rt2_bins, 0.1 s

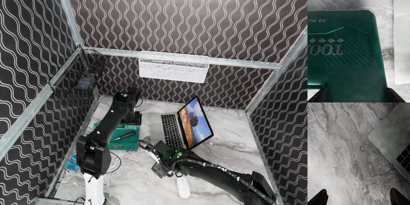R 241 43 106, 32 22 -92, 82 -54 16, 79. L 409 227 173, 19 3 -98, 10 -99 -1, 74. Camera -60 76 876, 67 5 -74, 11 -99 3

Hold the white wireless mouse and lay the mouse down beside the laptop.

0 123 120 127 127 134 115 36 128 128 128 128 128 128 61
